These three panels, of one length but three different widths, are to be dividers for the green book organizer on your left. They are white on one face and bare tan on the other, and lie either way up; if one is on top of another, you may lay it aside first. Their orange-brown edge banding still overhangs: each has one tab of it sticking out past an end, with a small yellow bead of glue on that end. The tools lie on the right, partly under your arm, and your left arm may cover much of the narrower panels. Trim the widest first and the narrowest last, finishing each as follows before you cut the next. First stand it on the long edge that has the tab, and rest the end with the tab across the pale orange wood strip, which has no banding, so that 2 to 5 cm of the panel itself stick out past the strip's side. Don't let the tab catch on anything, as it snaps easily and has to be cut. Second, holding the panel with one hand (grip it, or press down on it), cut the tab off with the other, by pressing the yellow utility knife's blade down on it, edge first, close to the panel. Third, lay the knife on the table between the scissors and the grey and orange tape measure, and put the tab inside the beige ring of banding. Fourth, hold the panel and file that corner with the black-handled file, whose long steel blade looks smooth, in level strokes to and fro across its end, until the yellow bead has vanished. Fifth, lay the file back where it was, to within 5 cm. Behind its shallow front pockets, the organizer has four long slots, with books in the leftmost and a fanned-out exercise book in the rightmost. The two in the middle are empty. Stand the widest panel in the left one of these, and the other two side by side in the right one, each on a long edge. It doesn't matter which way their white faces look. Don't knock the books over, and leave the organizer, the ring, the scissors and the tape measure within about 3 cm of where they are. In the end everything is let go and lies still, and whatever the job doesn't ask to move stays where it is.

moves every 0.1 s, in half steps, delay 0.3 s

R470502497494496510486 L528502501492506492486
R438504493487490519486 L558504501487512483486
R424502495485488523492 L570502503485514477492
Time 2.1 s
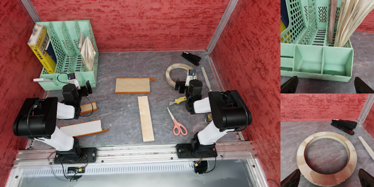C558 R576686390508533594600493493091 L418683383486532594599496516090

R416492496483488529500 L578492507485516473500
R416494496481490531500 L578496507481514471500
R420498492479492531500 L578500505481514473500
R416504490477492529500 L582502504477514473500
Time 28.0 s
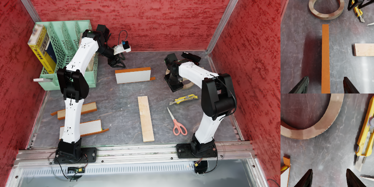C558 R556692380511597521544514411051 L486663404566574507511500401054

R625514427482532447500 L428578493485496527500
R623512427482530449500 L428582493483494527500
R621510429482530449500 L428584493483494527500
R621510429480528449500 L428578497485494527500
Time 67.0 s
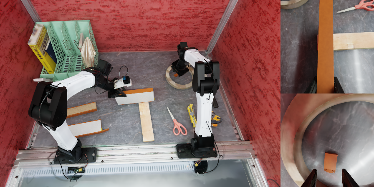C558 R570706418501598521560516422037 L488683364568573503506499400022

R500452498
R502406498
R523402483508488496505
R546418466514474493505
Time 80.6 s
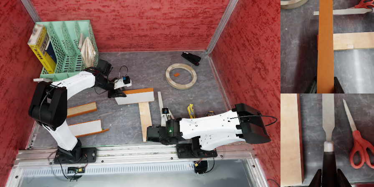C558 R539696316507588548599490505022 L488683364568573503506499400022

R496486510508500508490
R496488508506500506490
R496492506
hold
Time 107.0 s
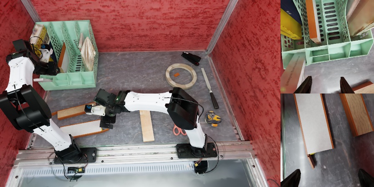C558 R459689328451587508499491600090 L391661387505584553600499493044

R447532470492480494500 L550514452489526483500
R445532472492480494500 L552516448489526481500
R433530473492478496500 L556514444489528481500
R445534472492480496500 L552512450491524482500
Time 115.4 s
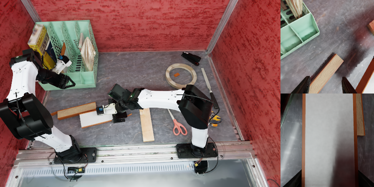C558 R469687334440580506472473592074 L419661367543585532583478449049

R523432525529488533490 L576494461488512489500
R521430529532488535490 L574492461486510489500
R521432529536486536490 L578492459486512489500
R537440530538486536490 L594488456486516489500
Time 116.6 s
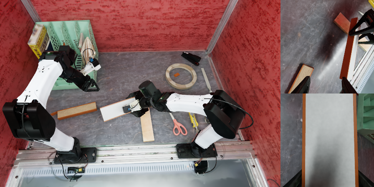C558 R493686346427564523471441575074 L454658358552585509564468431049

R525448523537490524490 L569492469484512491500
R525446527543490524490 L567494471484510493500
R531446529549488524490 L571496469484510493500
R537452524549488522490 L575496471484512495500
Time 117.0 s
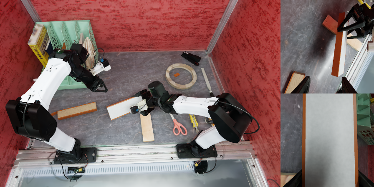C558 R501686350425559529472431567074 L465656356554584502557465426049

R541452530551488522490 L565508473486510495500
R533446527551486522490 L547516482488502495500
R527444525549486522490 L537520484492500496500
R521444519545488520490 L533524485492500496500
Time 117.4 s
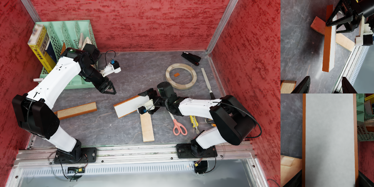C558 R509688354423553535473423557074 L476656353555584494551461423049

R504444508537488518490 L529528483492500496500
R494448502529488515490 L525526487492498496500
R488452497523490515490 L521526489492498496500
R490456496519492515490 L521522489494498496500
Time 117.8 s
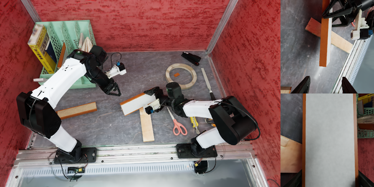C558 R516688358421545541474415545074 L480658352555583492550460423049

R492460498517494513490 L521522487494500496500
R492464496515494513490 L521522487494500496500
R494464498514494511490 L519522487494500498500
R494468502512496509490 L515518487494500498500
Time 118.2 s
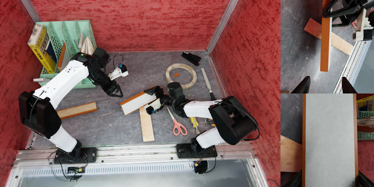C558 R516686358419542541475412540074 L483661352555583492550460424049

R496476504510498506490 L511514486494500498500
R498490504 L507512488494500498500
L507510488494500498500
R502504500 L507510486494500498500
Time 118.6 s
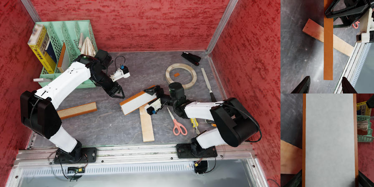C558 R515682358416536541478409535074 L484663351556583493550459423049

R504508500 L505510486492500498500
R502506500 L505506486494500498500
R502506500 L504500492
R500504500 L504498494
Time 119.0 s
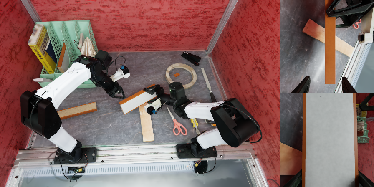C558 R515681358416534541479408533074 L485664351556583492550459424049

R500504500 L502496496
R500504500
R500504500
R500504500
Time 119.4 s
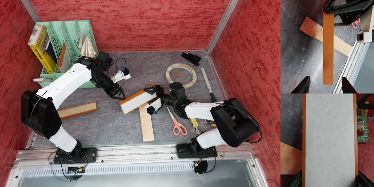C558 R515681358416534542479408533074 L485665350556582490550457425049

R502504500
R502504500 L510514496
R502504500 L518528493
L520530493
R500504500 L520524501
L518518507
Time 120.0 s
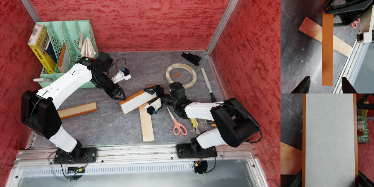C558 R515681358416534542479408533074 L486666349557582490550456425049

L516518507
L514516507
L512514509
L506510510
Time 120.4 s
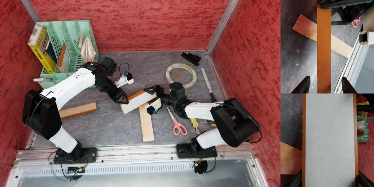C558 R515681358416534542479408533074 L489671347557582488549455425049

L506512508
L506514508
L508518506
L504516506
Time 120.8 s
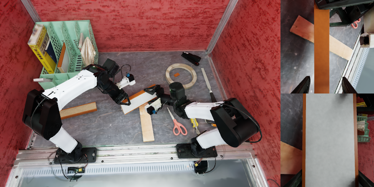C558 R515681358416535542479408533074 L491673347558581489548455425049

L500514508
L498512510
L498510510
L496510508
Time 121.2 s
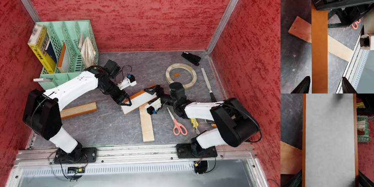C558 R515681358416535542479408533074 L493674347558581489548455425049

L496510506
L498510506
L498508504
L498506502
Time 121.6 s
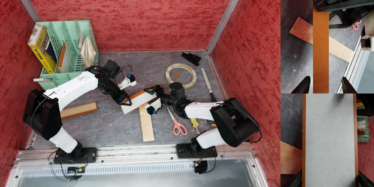C558 R515681358416535542479408533074 L493674347558581490549456424049

hold
hold
hold
L500498500498500500460
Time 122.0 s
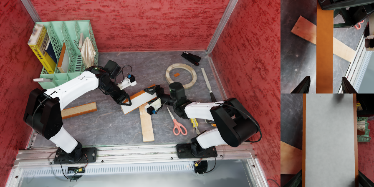C558 R515681358416535542479408533074 L492675348557582491550457425049

L500500500498500500460
L500498500498500500470
L502498498498500500479
L502498498498500500479
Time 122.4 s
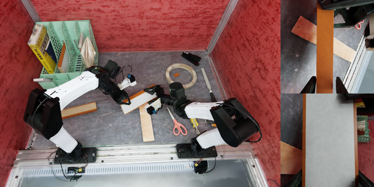C558 R515682358416535542478408533074 L492675348556582491550457425026

L502498498498500500479
R500498502500502500517
R500498502500502500517
R502498502500502500516
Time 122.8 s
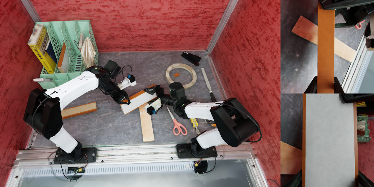C558 R515682358416535542478408533074 L492676348556582491550457425022

L504490502
L504490502
L502490502
R523492489 L502490502
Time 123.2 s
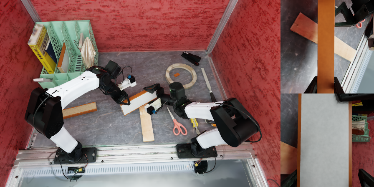C558 R515681358416534542479408533090 L492677347555583489551456426022

R545482478 L502490502
R562476465 L502492502
R566480457496498498500
R556496456484504499460 L492504498
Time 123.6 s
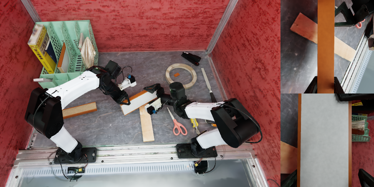C558 R517680358416534543479408533090 L492676348556582489551456426022

R550514458472510501460 L492504498
R544544456456518500479 L494504510510508496490
R546558460446526502500 L493508522518516495490
R548556464442532501500 L493510532526524493490
